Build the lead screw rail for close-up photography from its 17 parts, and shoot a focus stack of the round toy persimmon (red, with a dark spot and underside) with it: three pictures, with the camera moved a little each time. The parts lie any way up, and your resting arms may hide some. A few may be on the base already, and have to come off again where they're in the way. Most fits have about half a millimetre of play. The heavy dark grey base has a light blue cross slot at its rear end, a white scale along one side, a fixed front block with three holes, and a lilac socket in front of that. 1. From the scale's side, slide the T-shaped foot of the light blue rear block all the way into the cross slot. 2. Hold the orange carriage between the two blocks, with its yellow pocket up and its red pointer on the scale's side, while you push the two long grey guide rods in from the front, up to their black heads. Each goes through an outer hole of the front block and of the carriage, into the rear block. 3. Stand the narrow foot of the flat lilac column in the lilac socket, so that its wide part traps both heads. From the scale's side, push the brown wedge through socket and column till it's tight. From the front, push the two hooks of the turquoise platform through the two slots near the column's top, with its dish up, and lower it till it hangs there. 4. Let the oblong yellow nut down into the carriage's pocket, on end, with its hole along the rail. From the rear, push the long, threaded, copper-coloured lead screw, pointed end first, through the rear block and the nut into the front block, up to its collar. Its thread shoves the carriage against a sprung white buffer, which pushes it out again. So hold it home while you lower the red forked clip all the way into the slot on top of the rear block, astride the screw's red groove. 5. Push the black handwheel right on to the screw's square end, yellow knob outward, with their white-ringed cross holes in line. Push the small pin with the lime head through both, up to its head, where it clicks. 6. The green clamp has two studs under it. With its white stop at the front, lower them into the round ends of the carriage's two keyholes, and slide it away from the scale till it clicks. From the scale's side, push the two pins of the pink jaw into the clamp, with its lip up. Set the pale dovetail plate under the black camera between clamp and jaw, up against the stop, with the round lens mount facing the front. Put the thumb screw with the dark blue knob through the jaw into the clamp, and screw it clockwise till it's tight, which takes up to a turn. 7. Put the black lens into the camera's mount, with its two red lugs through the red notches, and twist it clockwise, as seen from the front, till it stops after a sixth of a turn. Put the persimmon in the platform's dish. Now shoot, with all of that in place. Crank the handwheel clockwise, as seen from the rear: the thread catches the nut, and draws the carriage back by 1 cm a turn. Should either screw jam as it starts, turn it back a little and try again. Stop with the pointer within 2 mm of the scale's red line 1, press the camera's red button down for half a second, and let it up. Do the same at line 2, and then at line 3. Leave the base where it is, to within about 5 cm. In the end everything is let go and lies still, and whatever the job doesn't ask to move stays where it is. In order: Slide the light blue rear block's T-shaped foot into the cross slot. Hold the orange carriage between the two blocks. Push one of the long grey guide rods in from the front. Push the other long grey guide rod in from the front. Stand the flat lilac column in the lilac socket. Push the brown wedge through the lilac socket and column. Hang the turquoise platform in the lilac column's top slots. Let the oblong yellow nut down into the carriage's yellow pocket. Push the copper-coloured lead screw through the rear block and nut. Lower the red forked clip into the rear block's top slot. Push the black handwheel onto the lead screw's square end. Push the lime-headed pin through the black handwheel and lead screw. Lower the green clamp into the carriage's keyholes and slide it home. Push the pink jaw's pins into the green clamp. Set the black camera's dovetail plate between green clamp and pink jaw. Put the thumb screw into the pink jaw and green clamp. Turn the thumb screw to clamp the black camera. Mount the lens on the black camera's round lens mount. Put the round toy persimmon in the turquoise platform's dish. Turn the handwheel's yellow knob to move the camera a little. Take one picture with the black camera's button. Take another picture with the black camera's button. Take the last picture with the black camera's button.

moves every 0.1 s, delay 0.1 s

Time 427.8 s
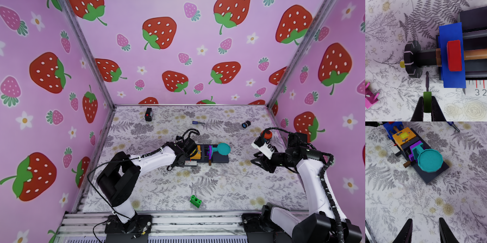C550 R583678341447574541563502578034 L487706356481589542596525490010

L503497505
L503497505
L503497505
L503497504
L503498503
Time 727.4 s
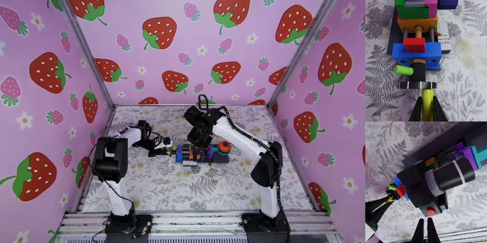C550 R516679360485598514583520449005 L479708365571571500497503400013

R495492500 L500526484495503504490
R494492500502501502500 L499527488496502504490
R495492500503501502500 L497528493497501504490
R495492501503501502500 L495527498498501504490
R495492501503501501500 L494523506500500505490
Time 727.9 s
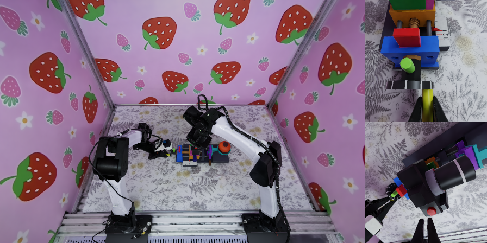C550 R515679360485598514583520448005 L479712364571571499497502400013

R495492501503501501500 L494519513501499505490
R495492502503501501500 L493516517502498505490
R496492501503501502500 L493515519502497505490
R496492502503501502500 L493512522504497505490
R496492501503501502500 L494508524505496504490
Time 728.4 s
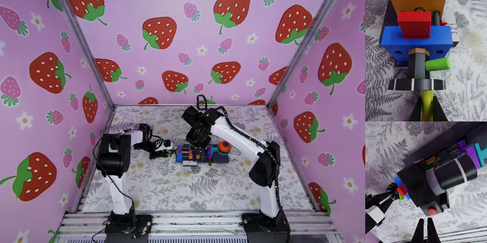C550 R514679360485598514583520448005 L479716367571570500498502400013

R495492502503500502500 L496503525505497503490
R495492502503500502500 L497498525504497501490
R495492502503500502500 L497495522502497500490
R496493502 L498494517
R496494502 L499494514500499500490
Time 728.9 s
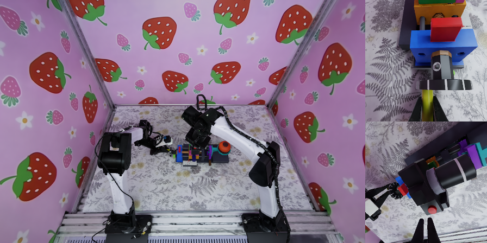C550 R514679360485598515583521448005 L480714374572570503499505400013

R496494502 L500491515502499499490
R498499502501500500500 L502486514503500498490
R501505501499500499500 L504482513505501498490
R502506501 L505480510505502498490
R502504501 L507478508506503497490
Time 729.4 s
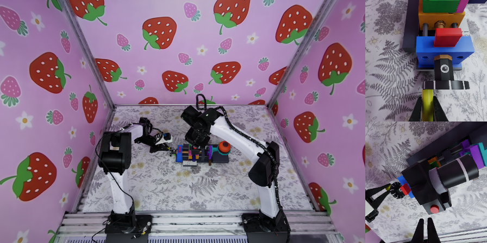C550 R513679360485598515583521449005 L480710374572570501499502400013

R503502501 L507477506506503497490
R503501500 L508476503506504497490
R502501500 L509476497505505497490
R502501501 L510477491504506496490
R502501500 L510478486504506496490
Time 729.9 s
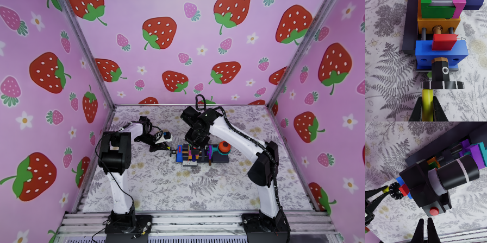C550 R513679360485598515583521449005 L480708374572570499498501400013

L511479481503506496490
L511482477502506496490
L512485474501506496490
L510491472499507498490
L509496470498507500490
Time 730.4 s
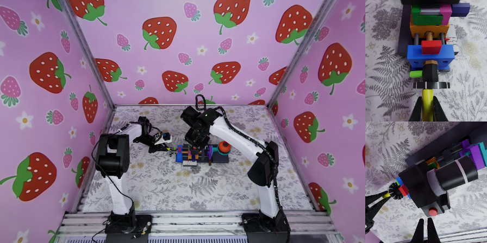C550 R513680360485598515583520449005 L480706369572570499497501400013

L508501472499507501490
L507505472500507501490
L506508475500506502490
L505511476499506503490
L504516477497505504490
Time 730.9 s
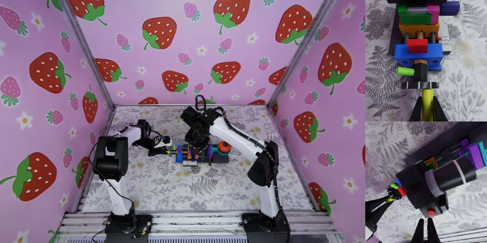C550 R513680360485598514583520448005 L479707366572570499496503400013

L503520478496505504490
L503517480497505504490
L503512486498503503490
L502507490498501502490
L502504493499500502490
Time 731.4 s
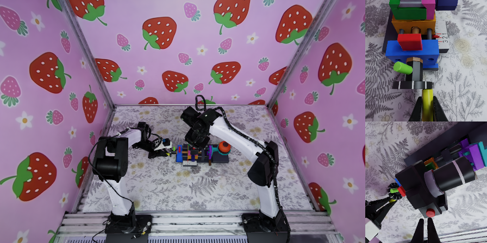C550 R513680360485598514583520448005 L479709364572570499497502400013

L501502496499499501490
L501500498500498501490
L501498500500497500490
L499499499500498502490
L498501499501498503490
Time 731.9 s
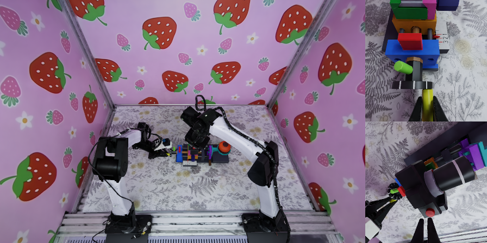C550 R513680360485598514583520448005 L479709364572569499499500400013

L498501499501499503490
L498501499501499503490
L498501499501499503490
L498501499501499503490
L498501499501499503490
L498501499501499503490
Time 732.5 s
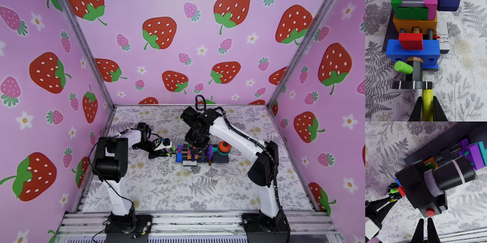C550 R513680360485598514583520448005 L479709364572569500499500400013

L498501499501500503490
L498501499501500503490
L498502499
L498503499
L498503499
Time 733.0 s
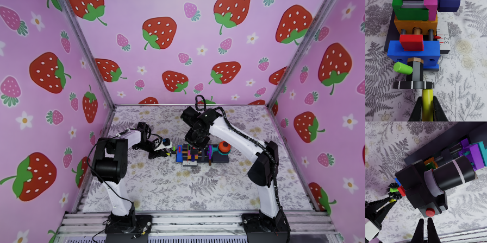C550 R513680360485598514583520449005 L479709364571570501500502400013

L498503499
L498502499
L498502499
L498502499
L498502500
L498502500
L499502500
L499502500
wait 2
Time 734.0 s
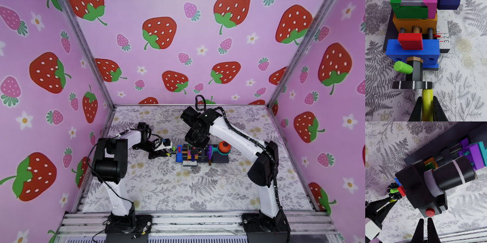C550 R513680360485598514583520449005 L479709364571571501500502400013

hold
hold
hold
hold
hold
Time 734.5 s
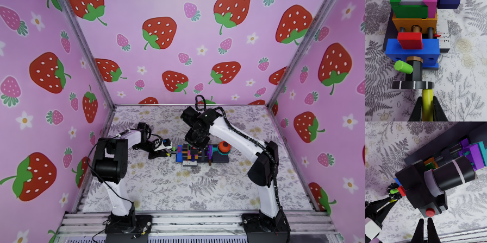C550 R513680360485598514583520449005 L479709364571571501500502400013

hold
R504503503501500501500
R508506506502501501500
R507507506
R503505508
R500507506501500501500
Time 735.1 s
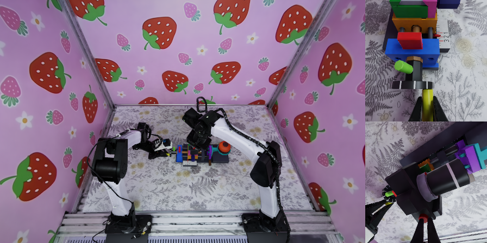C550 R515683360486598514583520448005 L479709364571571501500502400013

R500510504500500500500
R501510503
R502511502498501498500
R503513500497501497500
R504515500496501496500
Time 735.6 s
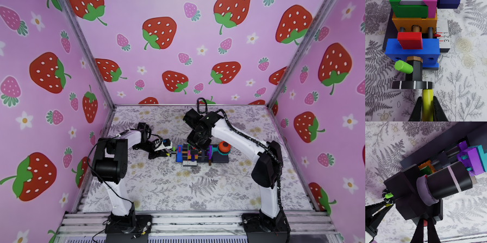C550 R515684360485598515583521449005 L479709364570571501499502400013

R501512499497500497500
R498510498497500497500
R498510498497500497500
R499510498497500497500
R500510500497501497500
R501510500497501497500
R500510500497501497500
R500510500497501497500
R500511500497501497500
R501510500498501498500
R501509500
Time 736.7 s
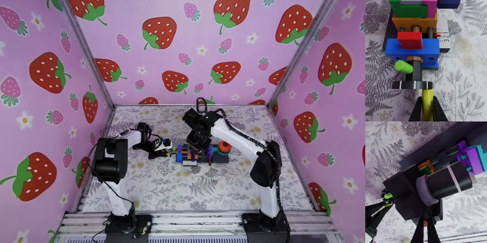C550 R515684360486598514584519448005 L479709364570571501499502400013

R500509500
R498494502501501501500 L504499500502505500490
R495479505503501503500 L509498499504509499490
R495477506504501503500 L509497500504510499490
R496479505504501503500 L506498499502507499490
R499485502 L503500498501504499490
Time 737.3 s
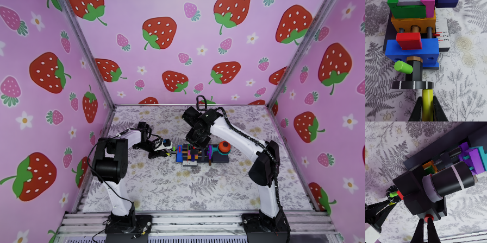C550 R514680362484598515583521448005 L479709364570571500496504400013

R499488499 L503511490497504501490
R496489499502499501500 L502523482493505504490
R494489498 L501526486494504504490
R493490497502499502500 L499527490495502504490
R492490496502499502500 L499522499498502504490
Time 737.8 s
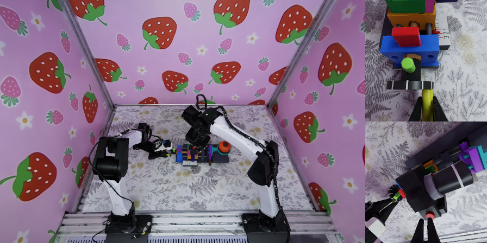C550 R513680361485598514583520448005 L479712364570572500497503400013

R493490496502499502500 L497518506500501504490
R494490498503499502500 L496517510500500504490
R494490499503499502500 L495516513501500504490
R495490500503499502500 L495514516501499504490
R495490501503500502500 L494513519502498504490
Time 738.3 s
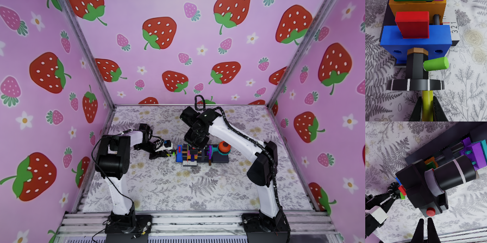C550 R512680360485598514583520449005 L479716367569572501498503400013

R495490501503500502500 L496509522503498503490
R495490501503500502500 L497505523503498501490
R495490501503499502500 L498501521
R496490501503499501500 L499498520501498499490
R496489501503499501500 L500495519501498498490
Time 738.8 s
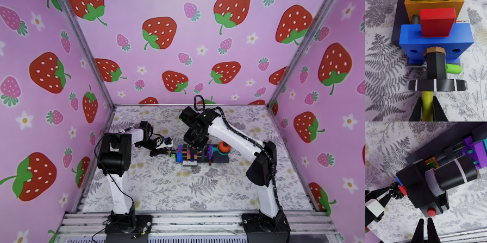C550 R512680360485598514583520448005 L479715372569572503499505400013

R496489500503500501500 L501493520502498497490
R496490500503500502500 L502488520503499497490
R497491501503500501500 L503485519503500496490
R498493501 L505481516504501495490
R498493502 L506478513505502495490
